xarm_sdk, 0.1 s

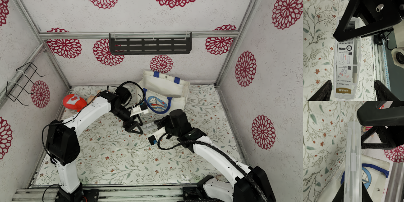R 293 -88 190, 58 60 -55, 42 35 83, 19. L 275 -4 187, -30 -68 -67, -90 -5 44, 67. Camera -128 -56 892, 63 -1 -77, -2 -100 -1
right.set_servo_cartesian([293.3, -88.2, 190.3, 123.3, -3.0, 134.2])
right.set_gripper_position(175)
left.set_servo_cartesian([274.6, -4.4, 186.7, 146.6, -36.4, -65.5])
left.set_gripper_position(618)

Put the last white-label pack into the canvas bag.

right.set_servo_cartesian([293.0, -85.0, 198.6, 122.0, -3.4, 135.1])
right.set_gripper_position(56)
left.set_servo_cartesian([277.1, 12.0, 186.1, 143.5, -34.5, -62.4])
left.set_gripper_position(624)
